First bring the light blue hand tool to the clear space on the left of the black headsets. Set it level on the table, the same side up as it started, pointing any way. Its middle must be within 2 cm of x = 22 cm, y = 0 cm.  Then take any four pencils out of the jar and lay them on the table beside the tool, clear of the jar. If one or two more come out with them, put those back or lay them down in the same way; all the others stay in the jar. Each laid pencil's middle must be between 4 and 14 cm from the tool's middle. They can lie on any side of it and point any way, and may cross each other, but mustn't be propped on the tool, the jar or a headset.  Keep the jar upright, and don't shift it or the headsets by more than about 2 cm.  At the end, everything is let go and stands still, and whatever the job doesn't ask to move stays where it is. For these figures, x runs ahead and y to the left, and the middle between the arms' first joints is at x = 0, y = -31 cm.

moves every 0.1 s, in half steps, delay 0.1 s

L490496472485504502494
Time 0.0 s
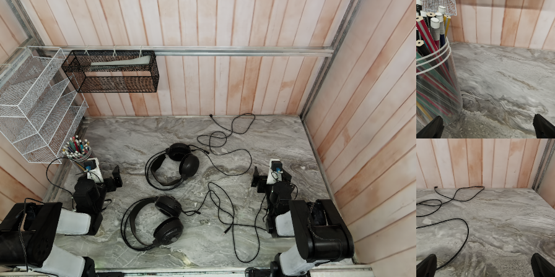C552 R561698371504520598600499496094 L402700371487526596599496515095

L479490445472506504494
L480486443474506504500
L477498434464508508493
L480534424445514508493
L481536433450512507495
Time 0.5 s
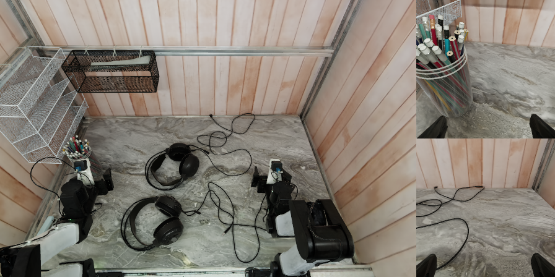C552 R561698371504520598600499496094 L398695362488534593599498514086

L479518433454514507493
L476520428450516505493
L477518432455514505500
L473512431458516506494
L473516427457520503494
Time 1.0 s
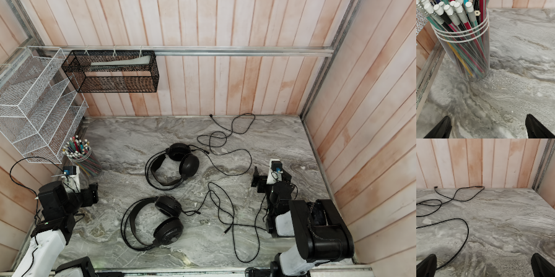C552 R561698371504520598600499496094 L390697350488557582599505511077

L468514429461518505500
L466510433463520503500
L468512434463524503500
L460516433463524503500
L456514432465524504493
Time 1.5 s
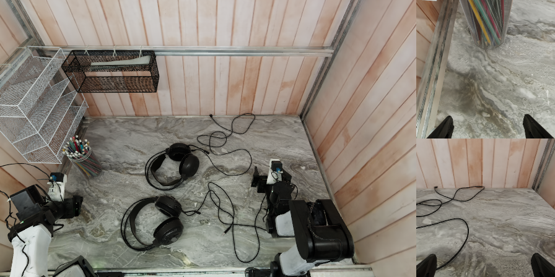C552 R561698371504520598600499496094 L379700337490574566599508507074

L458514434467524504493
L455512436467524504500
L476506455476522503500
L473506454477522501500
L469506451476520503500
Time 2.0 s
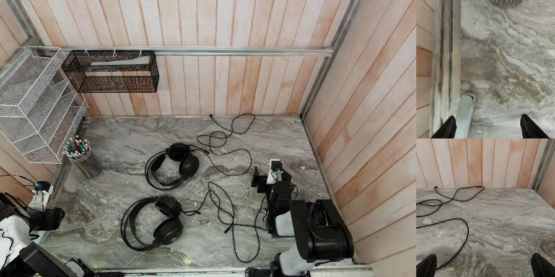C552 R561698371504520598600499496094 L368703326492586550599510498068

L456508446474516502500
L462506453476514503500
L475512459476514503494
L484516466478512504494
L489520469479510502500
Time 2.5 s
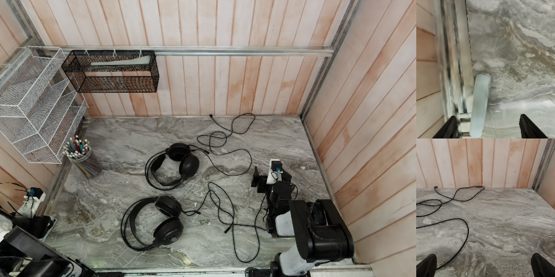C552 R561698371504520598600499496094 L360706318494592539599511490065

L489516474481508500500
L489512476483506501500
L490508478487504502500
L489506480487504502500
L489508482487504500500
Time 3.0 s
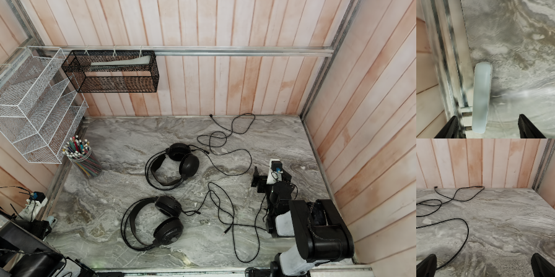C552 R561698371504520598600499496094 L358710315494595531598511485063

L489508482487504500500
L490502486491502501500
L491496489
L494494492
L496494492
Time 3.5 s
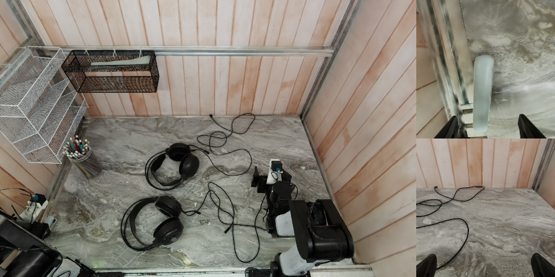C552 R561698371504520598600499496094 L357712314494596527598510484063

L498494493
L498494493
L500494494
L501494496
L504498495
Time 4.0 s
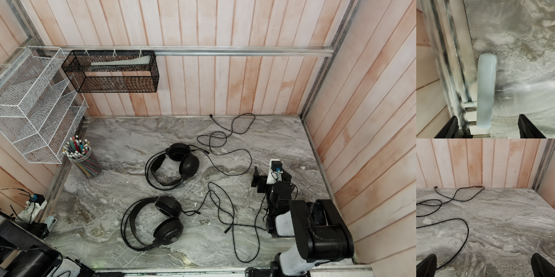C552 R561698371504520598600499496094 L356711313493596526598511483063

L505500497
L503500497
L502500501
hold
hold
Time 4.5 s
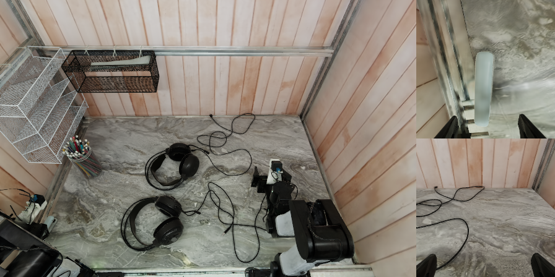C552 R561698371504520598600499496094 L357711313494597525598510483063

hold
L495514515502506501487
L492526525501510503487
L488534532501512503492
L489530530503512505500
L491528522503508505500
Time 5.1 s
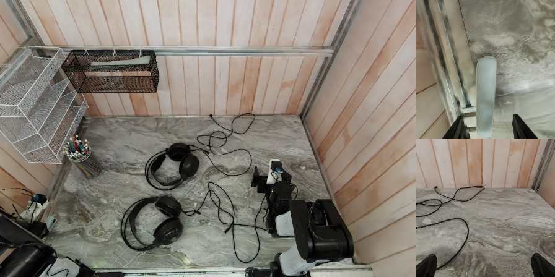C552 R561698371504520598600499496094 L356714315496597525598510480051

L495526515503506505500
L501530509
L507534504
L508534502
L507532504
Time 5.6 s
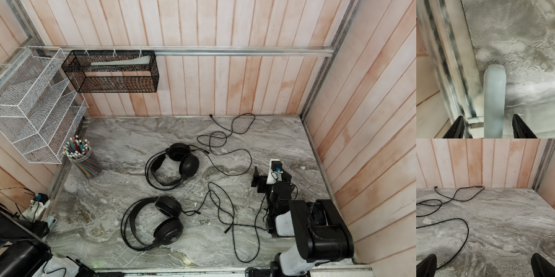C552 R561698371504520598600499496094 L354717317494596527597512479051

L507530504
L510524503
L510520501
L510516501
L510514501
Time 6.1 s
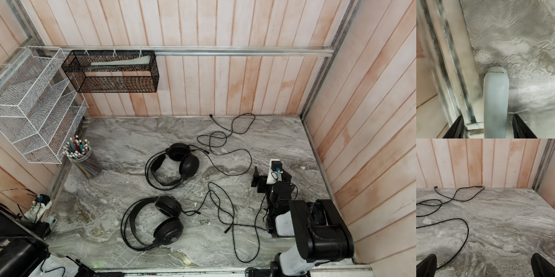C552 R561698371504520598600499496094 L353720317493596527597513478051

L513516500
L513516500
L511514499
L504508499
hold
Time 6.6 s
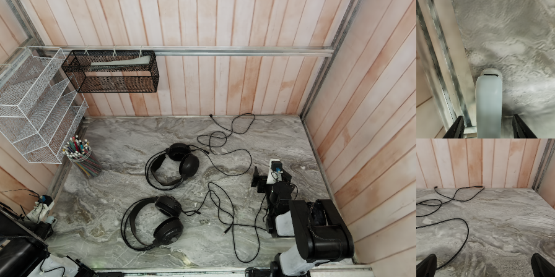C552 R561698371504520598600499496094 L355721317494596526597512477051

hold
hold
hold
L502500501500500500463
L502500501500500500463
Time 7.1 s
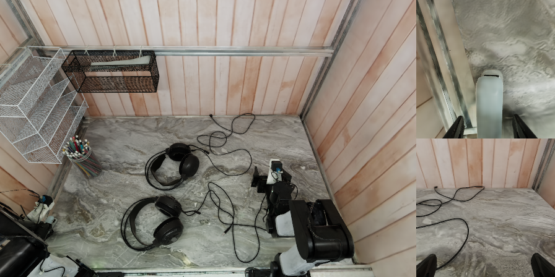C552 R561698371504520598600499496094 L355722317494596527597512477043

L500500500500500500480
L500498500500500500494
L500498500500500500494
L500498500500500500494
L529472507499502497504
L558446514497506495500
L584446520498506493500
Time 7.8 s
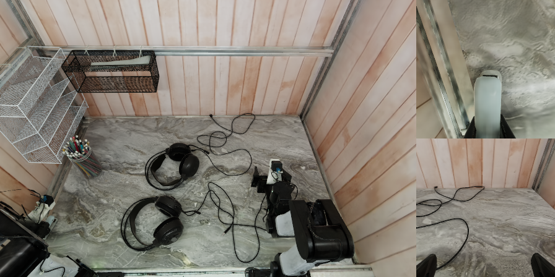C552 R561698371504520598600499496094 L357721318495597526596511475021

L588456521500502494500
L584478518499498491500
L588494513497496489500
L588496513497494489500
L583492515499494491500
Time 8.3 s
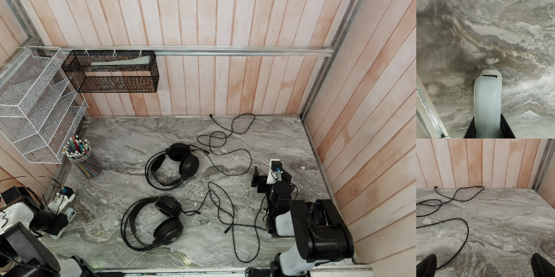C552 R561698371504520598600499496094 L374716323501597524594507466021

L580490519500494494500
L579490521500492494500
L578492518498492493500
L578492520498490493500
L570496518500490494500
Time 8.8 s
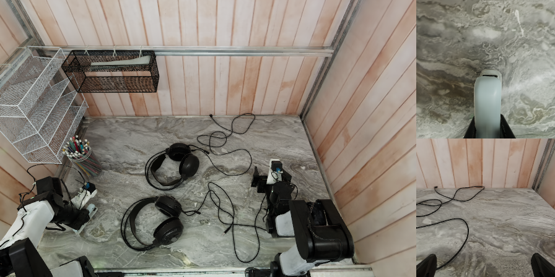C552 R561698371504520598600499496094 L392716327506597522592503461021

L560496517500488494500
L545496516501488496500
L530502518503488497500
L520508517504490499500
L512514516504490499500
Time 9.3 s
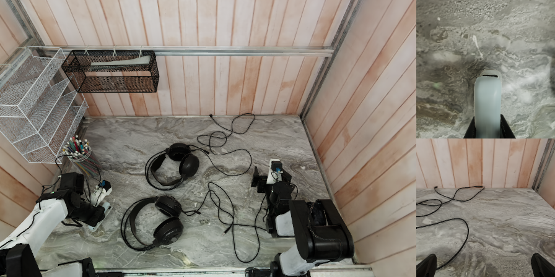C552 R561698371504520598600499496094 L404717329509598519592499460021

L508514515504492499500
L505510516506492500500
L505508516506494500500
L507508517506496500500
L507510517504496499500
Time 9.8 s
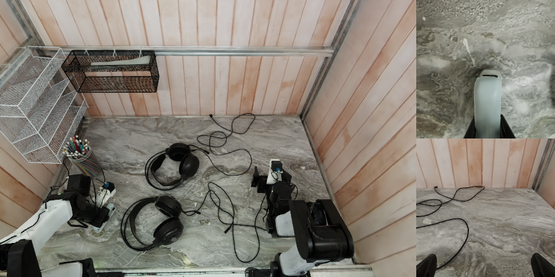C552 R561698371504520598600499496094 L407720329510598519592498462021

L503506516504496499500
L500500515506494500500
L500500508504496501500
L498500506
L499500504
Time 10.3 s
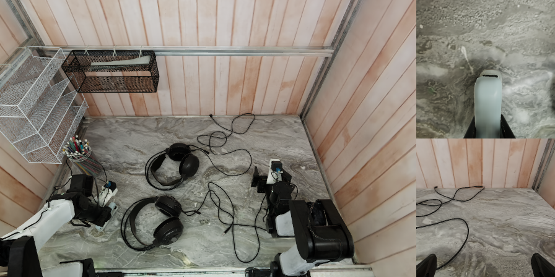C552 R561698371504520598600499496094 L408722331510597521592499462021

L499498504
hold
hold
hold
L497498501500498500522
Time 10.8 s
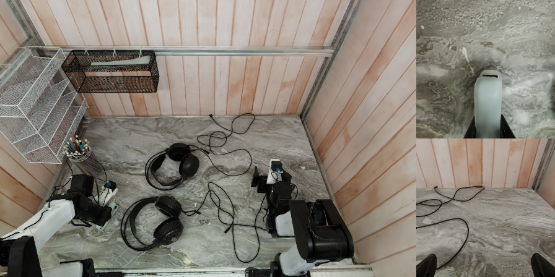C552 R561698371504520598600499496094 L408722331509597521593499463020

L499498502500500500522
L499498502500500500515
hold
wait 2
L499462504513488500500
L497424503522476503500
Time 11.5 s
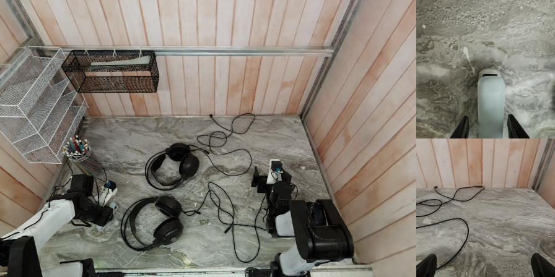C552 R561698371504520598600499496094 L408721331509597521593499464041

L494410506530468503500
L492414506532462504500
L489438503529460503500
L487452502529458503500
L482458503530456503495
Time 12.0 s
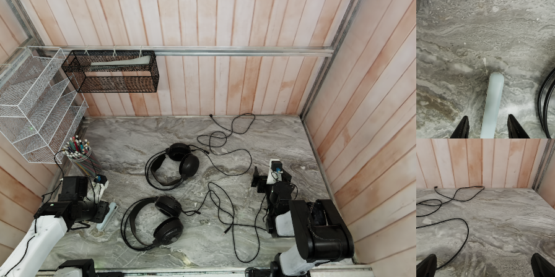C552 R561698371504520598600499496094 L407707333502590543598507481041

L480466502530454503495
L477468506532454504500
L475466513537452503500
L473464519539452504500
L472460523541450504500
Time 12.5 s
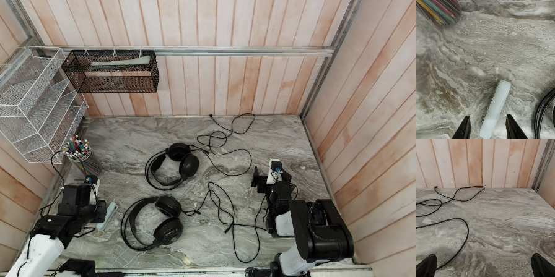C552 R561698371504520598600499496094 L406701332488581557599510506037

L470458528542450505500
L469456532544450505500
L465456537546448506500
L466452542546448506500
L466452548549448505500
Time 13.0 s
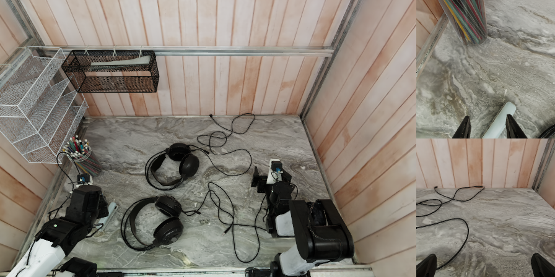C552 R561698371504520598600499496094 L404695337471567568594509532037

L467454551549448505500
L468452557551450505500
L468450561551450505500
L468446568553452506500
L473442573555452505500
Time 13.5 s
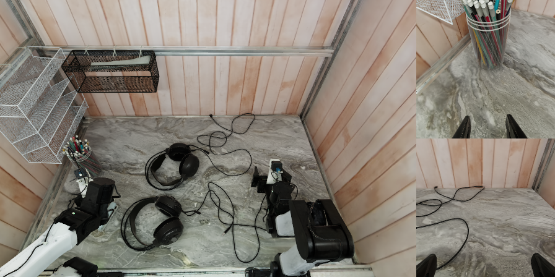C552 R561698371504520598600499496094 L400693346449552569582506556037

L476430578560452504500
L477424581562452503500
L476426576560454504500
L475432568555456505500
L476442549547464504500
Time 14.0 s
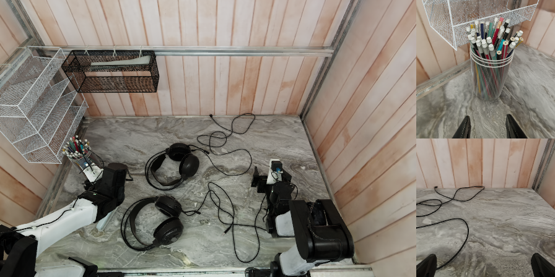C552 R561698371504520598600499496094 L398688361432534565567493574037

L468452536539468502500
L465460525533472502500
L466466523527476502500
L471472518522480503500
L476474516518484503500
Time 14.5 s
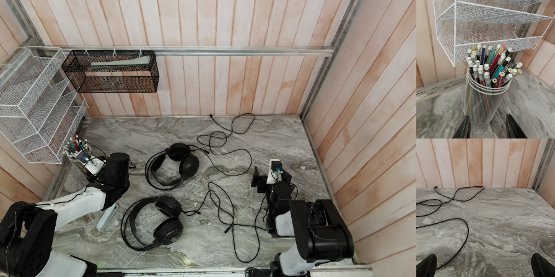C552 R561698371504520598600499496094 L394685368423523559556481580037

L478476516516484503500
L478476516513486504500
L478478516511486504500
L480482511510488503500
L484482505507490504500
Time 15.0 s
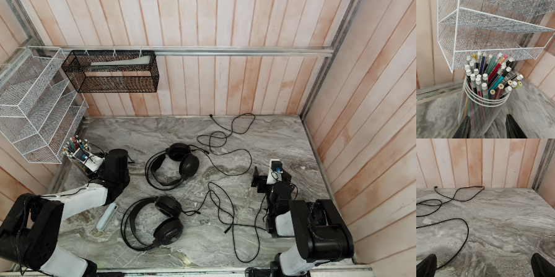C552 R561698371504520598600499496094 L392684371420519556552475582037

L487484502505492504500
L489484501505492504500
L490488499503492505500
L490488499503492505500
L492490500501494503500
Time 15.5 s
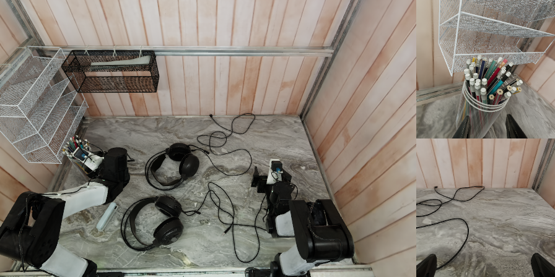C552 R561698371504520598600499496094 L391683372418517555550473582037

L494492500
L497494501
L499500497
hold
hold
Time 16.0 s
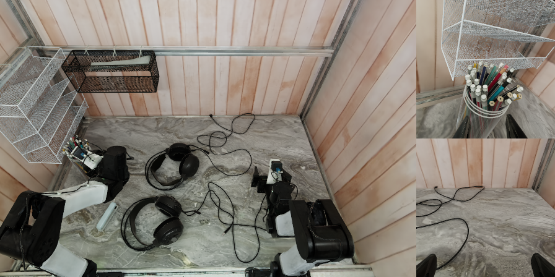C552 R561698371504520598600499496094 L390681372417515553548473583037

hold
L496506499498492499488
L494508500501484498488
L491508501504478495493
L490512497502474494500
L480516496499480496500
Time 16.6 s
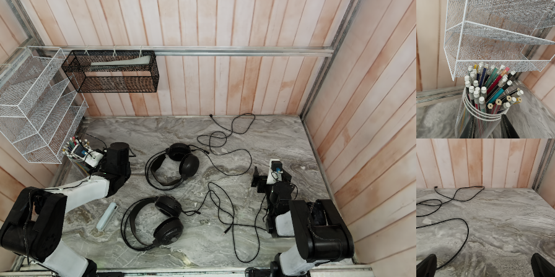C552 R561698371504520598600499496094 L389681373414516548542471586026

L472518495498486499500
L466522494496492501500
L471518499
L480518502
L491518503
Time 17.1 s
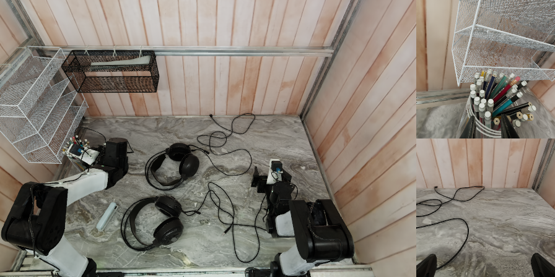C552 R561698371504520598600499496094 L384681374410517540534470589026

L492520506
L489522507
L487522508
L489524509496506499500
L496522507496506499500
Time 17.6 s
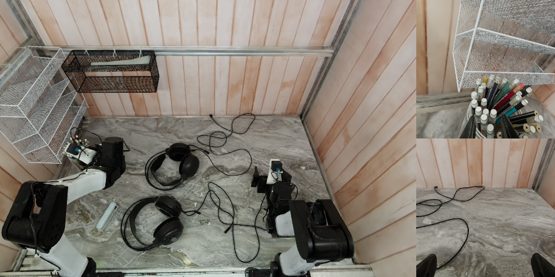C552 R561698371504520598600499496094 L381681374409516539533470589026

L501520504496506499500
L503518505497506497500
L503518503497506497500
L503520503497506497500
L503520503497506497500
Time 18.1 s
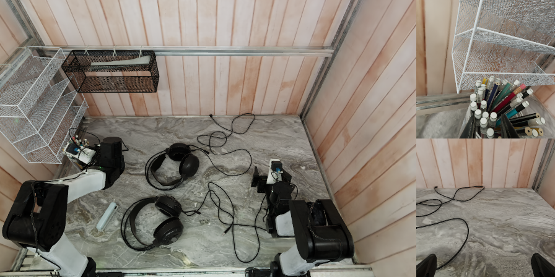C552 R561698371504520598600499496094 L381682375409516539534470589026

L503516503497504497500
L501512503
L500506500
hold
hold
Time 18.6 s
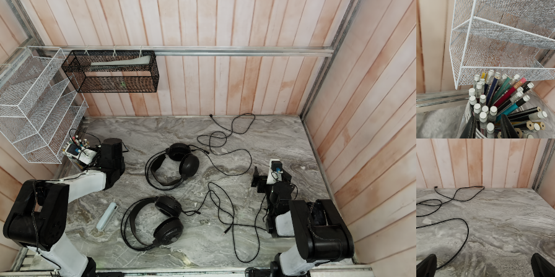C552 R561698371504520598600499496094 L381684375411517541535471589026

hold
L501502498500500500481
L501500498499500502481
L501500498499500502490
hold
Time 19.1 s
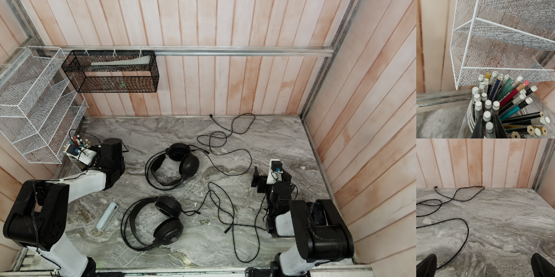C552 R561698371504520598600499496094 L381683375410517541535470589010

hold
hold
L499498496
L500492494494500500500
L499478489494500500500
